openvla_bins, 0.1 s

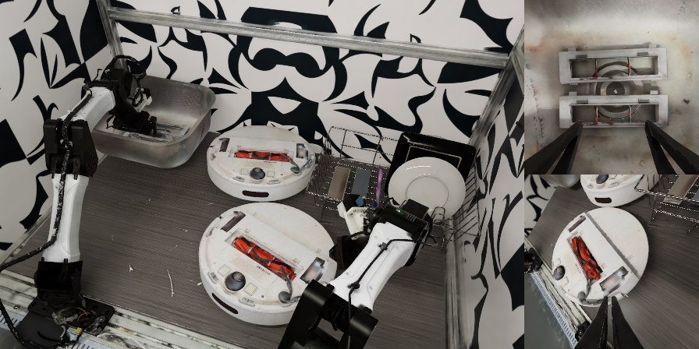R 158 171 846, -45 21 87, 89 5 45, 4. L -396 -144 1292, 15 36 92, 95 21 -24, 81. Camera 892, 0 -72 -69

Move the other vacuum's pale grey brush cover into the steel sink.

128 128 128 128 128 128 12 126 122 114 131 130 129 231
